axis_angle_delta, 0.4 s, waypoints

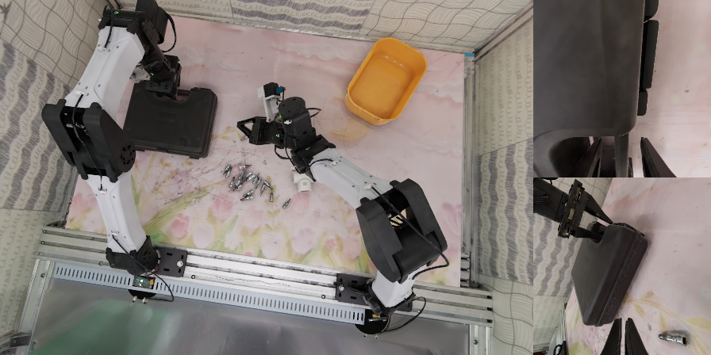R 384 102 80, 25 87 -42, 37 -49 -79, 2. L 475 319 49, 1 0 -100, 100 -1 1, 37. Camera 140 3 738, 17 2 -99, 14 -99 0

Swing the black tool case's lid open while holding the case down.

right gripper: 0.3
left position: -0.4 0.0 0.3; rotation: 0.36 0.93 -0.02 0.8; gripper: 3.8
